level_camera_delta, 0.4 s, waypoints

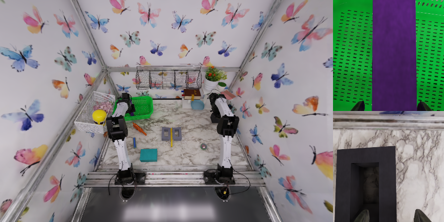R 472 782 592, 50 86 -3, -1 -3 -100, 46. L -338 792 661, -13 88 45, 96 0 28, 56. Camera 888, 0 77 64, 100 0 0

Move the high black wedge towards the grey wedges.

R499495502502500501501 L501495495499500501501
